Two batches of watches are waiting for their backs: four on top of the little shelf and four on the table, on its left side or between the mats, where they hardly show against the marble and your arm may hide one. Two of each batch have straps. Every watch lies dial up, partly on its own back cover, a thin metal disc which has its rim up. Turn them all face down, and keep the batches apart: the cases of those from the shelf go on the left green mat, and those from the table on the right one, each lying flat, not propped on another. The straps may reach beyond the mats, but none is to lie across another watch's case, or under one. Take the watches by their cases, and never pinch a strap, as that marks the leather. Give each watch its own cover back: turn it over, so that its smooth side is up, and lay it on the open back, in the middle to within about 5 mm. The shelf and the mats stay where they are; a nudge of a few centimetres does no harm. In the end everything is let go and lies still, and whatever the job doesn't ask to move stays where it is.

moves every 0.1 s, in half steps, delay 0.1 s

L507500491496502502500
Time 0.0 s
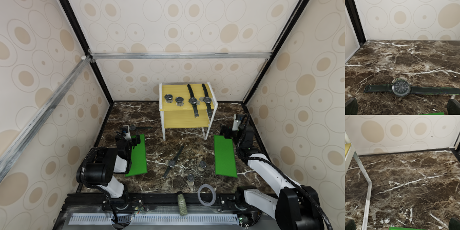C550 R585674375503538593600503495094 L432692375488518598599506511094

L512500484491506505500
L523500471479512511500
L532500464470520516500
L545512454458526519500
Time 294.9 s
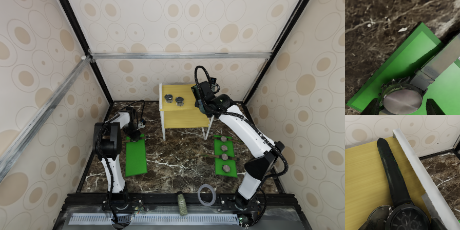C550 R546635389523554581596502472058 L435717374500600499579499439050

hold
R500500500500500500495
R500500500500500500495
R500500500500500500490
R500500500500500500490
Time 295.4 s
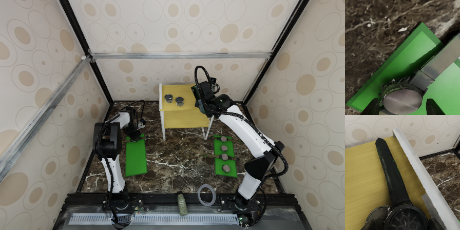C550 R546635389523554581596502472051 L435717374500600499579499439050

R500500500500500500490
R500500500500500500490
R500500500500500500495
R500500500500500500495
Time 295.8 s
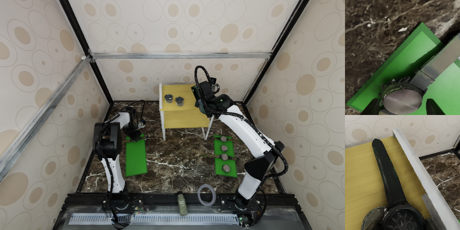C550 R546635389523554581596502472046 L435717374500600499579499439050

R500500500500500500495
R500500500500500500505
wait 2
R499488492502500500500 L500486502
R498478486506498501500 L500472502
R497456474510498503500 L500444504
R498436464515498504500 L500420504
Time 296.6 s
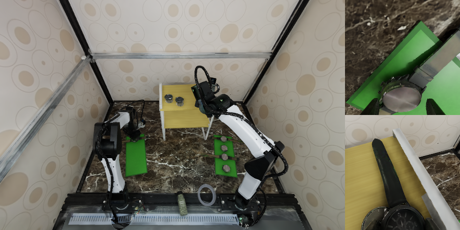C550 R546635389523554581596502472047 L435715374501600498579499439050

R498410448521496505500 L519406490509496495500
R506384437527498507500 L535402472515494490500
R510384432528500515500 L553410457522490481500
R512398434525500519500 L565428452525488473500
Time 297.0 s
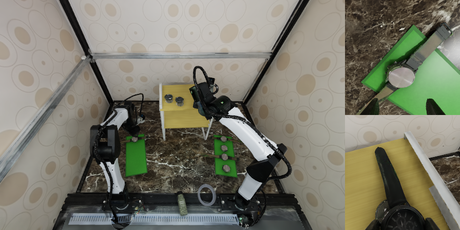C550 R541628383517549585597505478047 L439700373504600507580501440050

R514424450518502518500 L552458461519488475500
R504452453515500526500 L553462473523486471500
R496474454510498535500 L558458481530486466500
R493482461510498531500 L549464486525490473500
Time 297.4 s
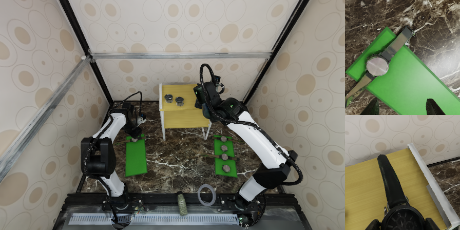C550 R541623377511546588597514480047 L446693365516597516583496445050

R485476462511494541500 L553452487530490468500
R479474460514492549500 L560446493532492464500
R482474466511492543500 L549464490524494469500
R479470464512492547500 L555452491526496465500
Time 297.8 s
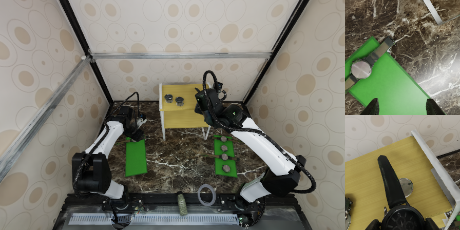C550 R538626371502547588595527484047 L454685360528592529585491448050

R474468465513490553500 L560446493529496458500
R478474468512492545500 L550460494522498465500
R476472467512490547500 L553448491526500463505
R472468465513490553500 L560440493527502458505
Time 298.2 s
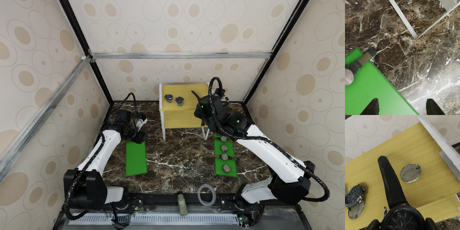C550 R535627368491545589590542487047 L460679357541583538584483448051

R478468468512490545500 L550454494522504465500
R476466467512490549500 L555442491523506461500
R474464465513490553500 L560436493525508457500
R478468468512490545500 L552450494520508463500
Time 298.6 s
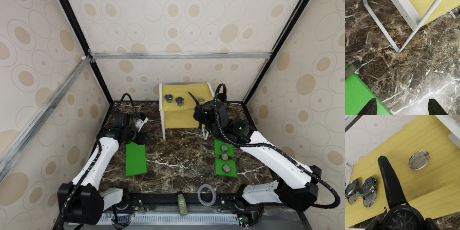C550 R532629363480541589582557492047 L467673353554571544579473446054

R476466467512490549500 L555438491521512459505
R474462465513490553500 L559430491523514455505
R478464468512490547500 L549444492520514463500
R476462467510488549500 L553432487521518461500
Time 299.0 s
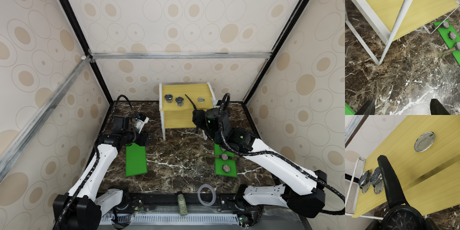C550 R529632358470537588572569496047 L474666350568558545571463440058

R475458465513488555500 L557424489523520457500
R478460466512490547500 L549436490520518463500
R477460464510488549500 L553428485520522463505
R476454467513488555500 L555418485521526461505
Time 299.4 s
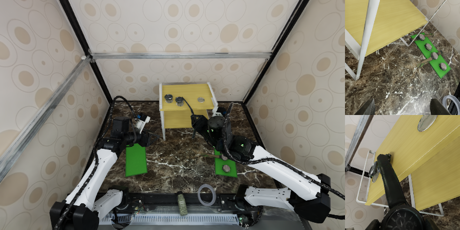C550 R526633354461530587560580499047 L480658347579544543560455434060

R482458470510490549500 L547430488520524467500
R482456468510490551500 L549424486520528465500
R480450468511488555500 L552416483520532463500
R484452470512490549500 L546426484518528470500
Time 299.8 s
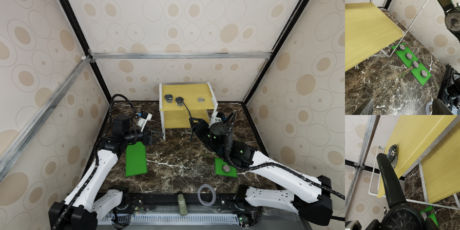C550 R523635351453522585546589503047 L487649345589529535545450426063

R484452468513488553500 L547424486518534468500
R484446468513486557500 L547420486518536468500
R488448471510488549500 L537430491519530473500
R487444473510488549500 L537428489521532475500
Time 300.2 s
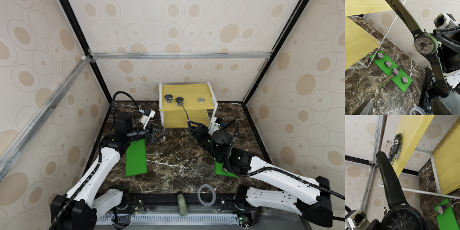C550 R520638347446513583531595505047 L494642343596516521527445421063

R485438476512490547500 L533426490525534475500
R487446475511490543500 L531430492525532477500
R483448480510492535500 L529440492524526481500
R482448486510494529500 L527446491522518485500
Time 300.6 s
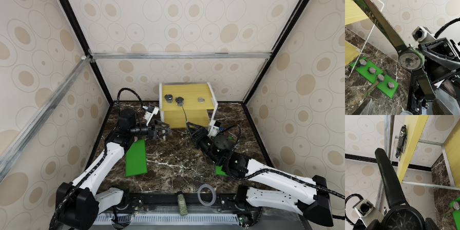C550 R518636345443504582518598508047 L498638343599507509511444418063

R481450490507496523500 L527452491523514487500
R485460492506496517500 L522458495521510489500
R487460492506498515500 L518466500519506492500
R489454493506498515500 L518470502517504494500
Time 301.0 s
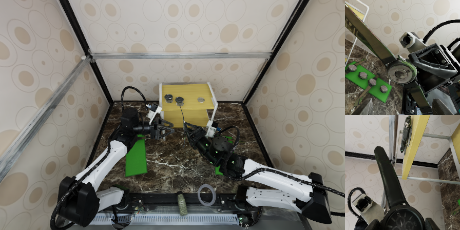C550 R515636344441502581514599508047 L502635342600503503504446416063

R487454494506498515500 L520472502517502494500
R487452496506500515500 L521474503515500494500
R491446495508500517500 L513474508515498494500
R495440495508500519500 L507474511515496494500
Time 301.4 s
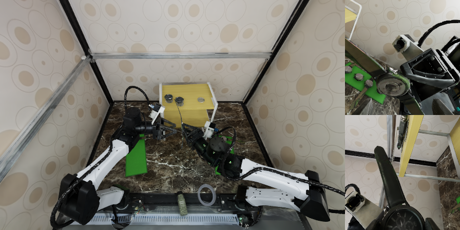C550 R512638344441503580516598508047 L505635341600503500502447415063

R501438496508500519500 L503474512515494494500
R503438494508500517500 L503474510515496494500
R503442494508500517500 L503476510515496494500
R503442494508500517500 L503476508516496496500
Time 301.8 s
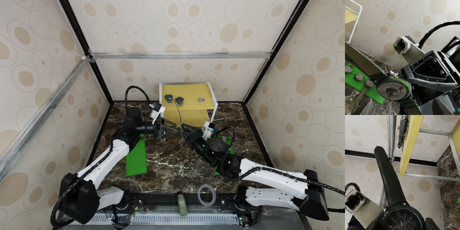C550 R512636344441502581514599508047 L505634341600503501502447415063

R503448496506500515500 L503478508514496496500
R504464498505500511500 L501484506512498497500
R504480498503500506500 L500492504508498497500
R504494498
